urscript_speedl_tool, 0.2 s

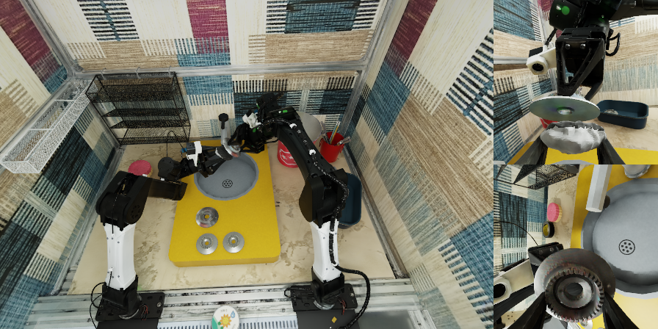R -51 591 584, -74 65 18, 68 72 14, 53. L -106 616 568, 94 -26 23, 28 16 -95, 45. Camera 853, -2 77 64, 100 2 0

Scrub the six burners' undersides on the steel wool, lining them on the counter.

speedl(in_tool([-0.004, -0.002, 0.012, -0.01, 0.00, 0.00]), a=5) # right
rq_move(179) # right
speedl(in_tool([0.000, 0.000, 0.000, 0.00, 0.00, 0.00]), a=5) # left
rq_move(143) # left
